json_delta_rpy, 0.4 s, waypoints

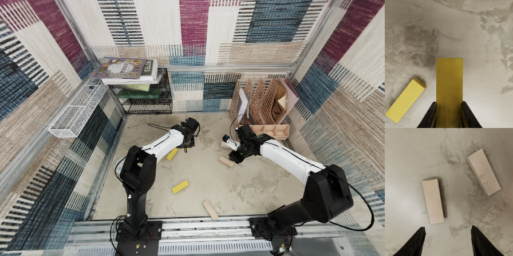R 326 -180 89, 28 17 -95, 71 -70 8, 58. L 415 97 79, 39 5 -92, 8 -100 -2, 29. Camera -43 58 797, 63 -1 -78, -3 -100 -1

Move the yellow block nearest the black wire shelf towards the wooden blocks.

{"right": {"position": {"x": -9.2, "y": 17.5, "z": -19.5}, "rotation": {"roll": -2.8, "pitch": 8.9, "yaw": 5.9}, "grip": 0.63}, "left": {"position": {"x": -78.7, "y": -52.6, "z": 5.0}, "rotation": {"roll": -0.2, "pitch": -1.8, "yaw": -2.5}, "grip": 0.20}}
